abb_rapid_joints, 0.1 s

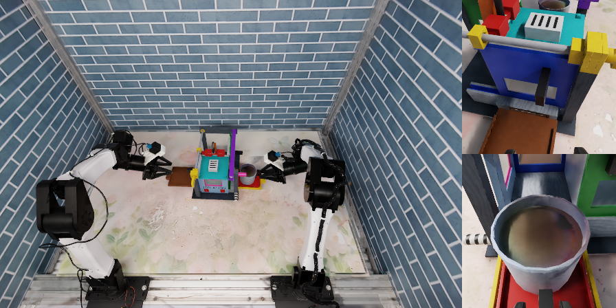R joints -7 129 93 -67 -65 -103, 404 -207 89, 3 91 -41, 100 -5 -2, 24. L joints 1 106 80 -49 60 72, 383 169 170, 15 -86 -48, -98 -17 1, 40. Camera -120 -86 875, 63 1 -78, 0 -100 -2
T_ROB_R: MoveAbsJ [-7.0,128.6,92.8,-66.9,-65.2,-103.2], vmax, fine, tool0;
T_ROB_R: g_MoveTo 24.4;
T_ROB_L: MoveAbsJ [1.1,105.9,80.2,-49.2,60.0,72.3], vmax, fine, tool0;
T_ROB_L: g_MoveTo 40.2;

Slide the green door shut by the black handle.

T_ROB_R: MoveAbsJ [-9.0,125.8,96.4,-72.1,-59.2,-103.4], vmax, fine, tool0;
T_ROB_R: g_MoveTo 24.7;
T_ROB_L: g_MoveTo 41.3;
